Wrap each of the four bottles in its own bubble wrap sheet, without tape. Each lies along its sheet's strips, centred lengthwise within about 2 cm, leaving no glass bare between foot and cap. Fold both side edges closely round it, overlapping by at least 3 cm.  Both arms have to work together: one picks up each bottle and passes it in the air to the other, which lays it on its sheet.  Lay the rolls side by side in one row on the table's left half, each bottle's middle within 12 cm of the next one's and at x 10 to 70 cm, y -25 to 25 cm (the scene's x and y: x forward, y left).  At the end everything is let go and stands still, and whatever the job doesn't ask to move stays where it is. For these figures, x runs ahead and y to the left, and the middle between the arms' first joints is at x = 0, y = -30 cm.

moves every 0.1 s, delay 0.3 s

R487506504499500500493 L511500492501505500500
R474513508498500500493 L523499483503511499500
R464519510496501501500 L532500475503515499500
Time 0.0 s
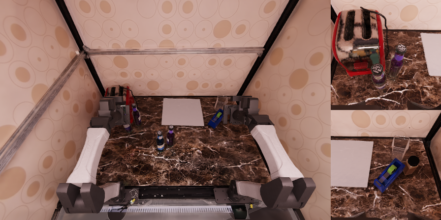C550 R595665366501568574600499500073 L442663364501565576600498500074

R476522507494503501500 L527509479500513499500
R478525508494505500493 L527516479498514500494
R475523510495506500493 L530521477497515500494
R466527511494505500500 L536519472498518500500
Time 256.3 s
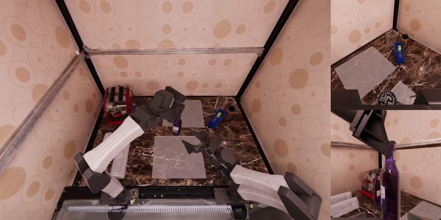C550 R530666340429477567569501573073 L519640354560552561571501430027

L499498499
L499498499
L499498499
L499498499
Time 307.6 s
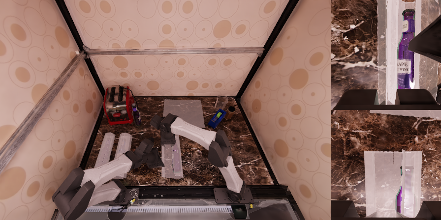C550 R507699340503598521600497502032 L500710314561575526577437502003

R501482505503500501500 L495508499
R501481505503500502500 L495508499
R502482506503500502500 L496507499
R503483505503500501500 L497505500
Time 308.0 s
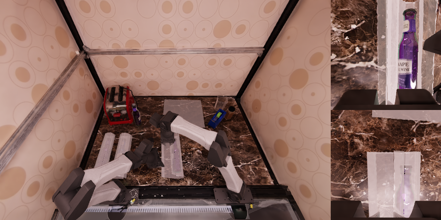C550 R506695340503598522600497501023 L500710314561575526577436502003

R502483505503500502500 L498504500
R501485506504500502500 L499502500
R501487506503500502500 L499502501
R501488506503500502500
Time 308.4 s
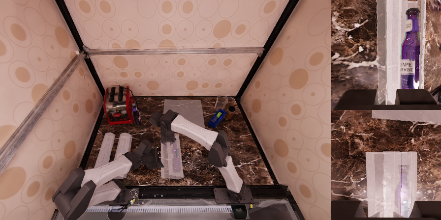C550 R507692340503598522600497501023 L499712314561575526577437502003

R501488506503500502500
R501488505503500502500
R501489504503500501500
R502491503
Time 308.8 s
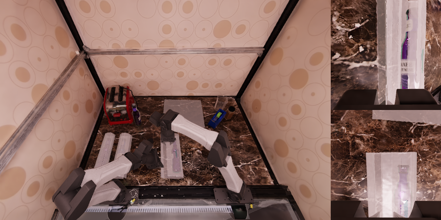C550 R506692340502598522600497501023 L499712314561575526578437502003

R501493502
R501495501
R501495501
R500495500
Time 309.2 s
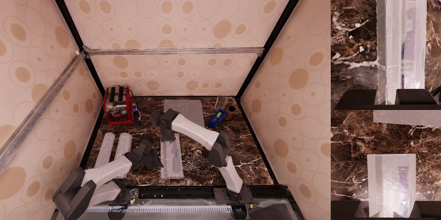C550 R506691340502597523600498501023 L499712314560575526578437502003

R500495500
R500495500
R500496500
R500496500
R500497500
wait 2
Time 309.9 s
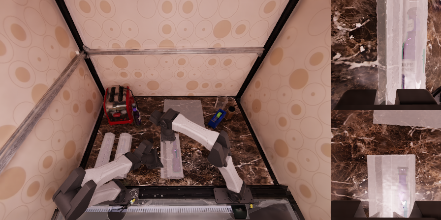C550 R506690341502597524600498501023 L499712314560576526578437502003

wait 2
R515503500500500500484
R530505500500500500484
R534507500
R522518500
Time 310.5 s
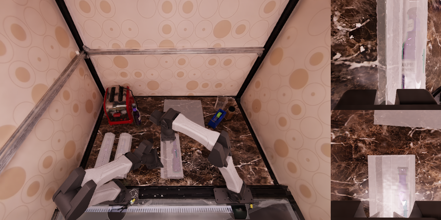C550 R506689341501597525600499501016 L499712314560576526578437502003

R507532498497499498496
R497543495496499497500
R493545493496499496500
R489542493496500496500
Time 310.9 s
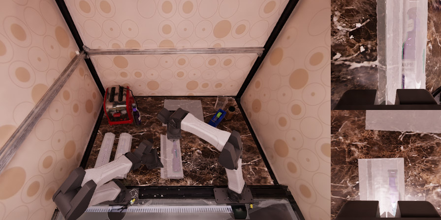C550 R514689342498596528600502500001 L499712314560576526578437502003

R487545491495500495500
R490548490494500494500
R493548491494501494500
R500546491494502494500
